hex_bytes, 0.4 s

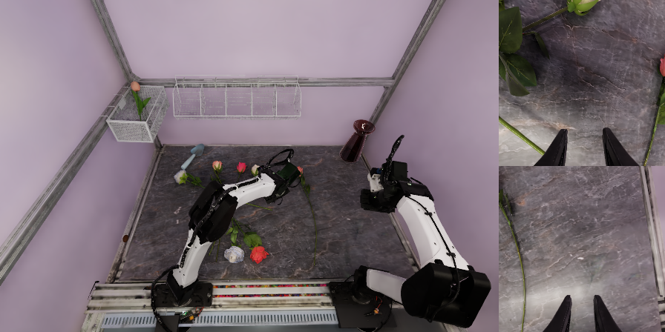R 442 692 420, 8 91 40, 99 -1 -17, 24. L 109 781 526, 3 88 48, 87 -26 42, 35. Camera 866, 1 75 66, 100 -1 0

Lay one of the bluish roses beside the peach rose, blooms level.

800800800800800800BCF98665482091D81B7499EE
